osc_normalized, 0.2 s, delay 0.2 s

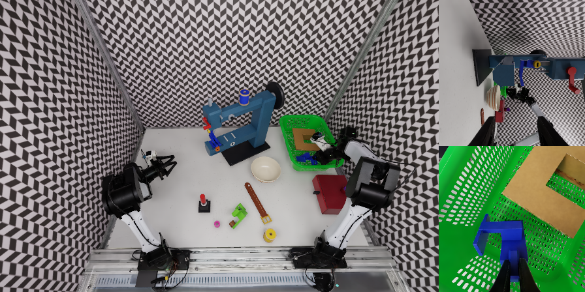R 433 -409 93, 44 24 -87, 48 -88 0, 12. L 385 298 154, 60 -80 0, -1 0 100, 45. Camera -120 72 884, 63 1 -78, -1 -100 -2

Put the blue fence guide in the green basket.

[0.000, 0.000, 0.000, 0.000, 0.000, 0.000, 0.42, 0.000, 0.000, 0.000, 0.000, 0.000, 0.000, 0.01]
